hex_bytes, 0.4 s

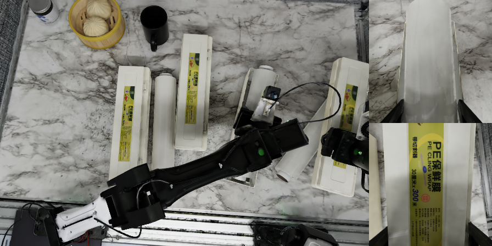R 380 626 82, 10 94 33, 96 0 -28, 83. L 199 706 177, 18 73 66, 96 1 -28, 62. Camera 780, 0 98 21, 100 0 0

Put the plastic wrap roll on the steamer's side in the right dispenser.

80080080080080080040D86D812757804743818849
